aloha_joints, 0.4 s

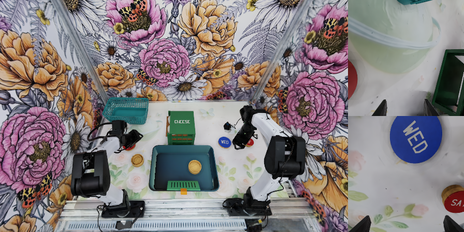R joints -3 100 76 -67 0 -53, 308 -323 106, -2 -1 -100, 76 -66 -1, 82. L joints 6 89 46 -15 26 -29, 364 267 84, 53 -38 -76, 29 -76 58, 42. Camera -133 47 886, 64 1 -77, -1 -100 -2
[0.110, 1.559, 0.810, -0.255, 0.448, -0.511, 0.45, -0.061, 1.754, 1.334, -1.172, 0.000, -0.923, 0.88]

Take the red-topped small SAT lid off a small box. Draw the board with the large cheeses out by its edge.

[0.094, 1.513, 0.687, 0.048, 0.577, -0.696, 0.44, -0.207, 1.926, 1.508, -1.168, 0.001, -1.106, 0.87]
